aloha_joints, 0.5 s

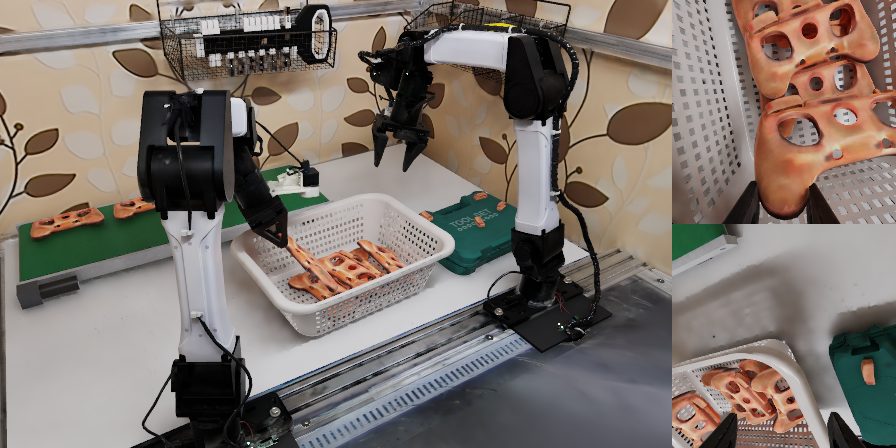R joints 10 103 97 -80 -14 32, 332 -202 177, 2 25 -97, -36 -90 -25, 57. L joints -30 101 81 -68 22 66, 263 87 125, -13 -35 -93, -99 12 9, 28. Camera -474 383 634, 74 -42 -52, -49 -87 -1
[-0.527, 1.761, 1.417, -1.182, 0.382, 1.155, 0.30, 0.167, 1.806, 1.696, -1.401, -0.238, 0.556, 0.62]

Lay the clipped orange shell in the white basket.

[-0.542, 1.810, 1.384, -1.182, 0.333, 1.134, 0.00, 0.157, 1.749, 1.620, -1.417, -0.168, 0.410, 0.63]
